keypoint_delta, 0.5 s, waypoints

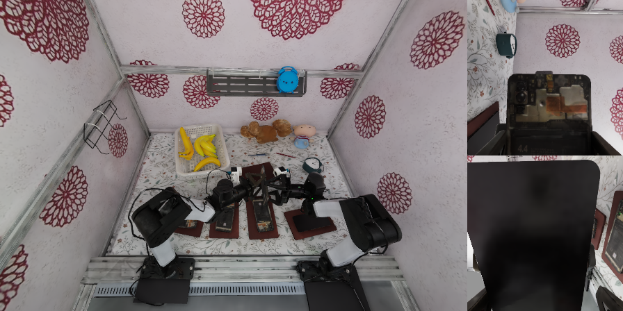R 147 689 390, -100 2 3, 2 100 -5, 91. L 128 684 425, 87 2 49, 1 -100 2, 73. Camera 876, 2 77 64, 100 -2 0

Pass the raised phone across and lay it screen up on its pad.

R499496499499495497499505502 L500500500499541499500458501
